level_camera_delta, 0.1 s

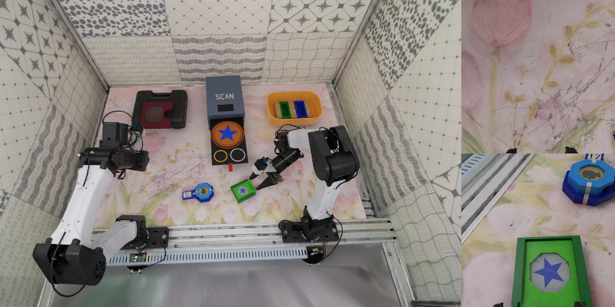R 98 876 368, -74 52 -44, -47 7 88, 42. L -308 763 407, 8 88 46, 99 0 -17, 34. Camera 941, 0 87 49, 100 0 0

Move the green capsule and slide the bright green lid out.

R491510505507501507501 L500500500500500500501
